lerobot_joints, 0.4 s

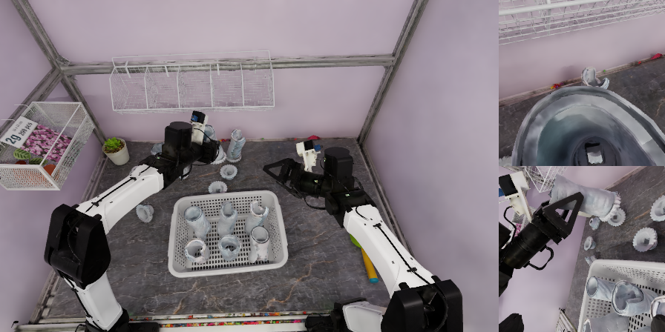R joints 9 72 56 -9 -47 46, 339 -129 286, 50 81 -30, 21 -45 -87, 88. L joints -25 105 87 -8 -2 -3, 508 71 256, 82 -36 -44, -38 -92 4, 58. Camera -116 -50 876, 64 -1 -77, -3 -100 -1
{"right_j1.pos": 9.1, "right_j2.pos": 72.0, "right_j3.pos": 55.5, "right_j4.pos": -8.9, "right_j5.pos": -47.0, "right_j6.pos": 46.2, "right_grip.pos": 100, "left_j1.pos": -25.2, "left_j2.pos": 105.0, "left_j3.pos": 86.6, "left_j4.pos": -7.6, "left_j5.pos": -1.7, "left_j6.pos": -2.9, "left_grip.pos": 65}

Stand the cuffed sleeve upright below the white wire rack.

{"right_j1.pos": 7.0, "right_j2.pos": 73.1, "right_j3.pos": 62.7, "right_j4.pos": -19.3, "right_j5.pos": -52.6, "right_j6.pos": 54.1, "right_grip.pos": 100, "left_j1.pos": -19.4, "left_j2.pos": 108.0, "left_j3.pos": 82.0, "left_j4.pos": 7.1, "left_j5.pos": -2.8, "left_j6.pos": -0.7, "left_grip.pos": 19}
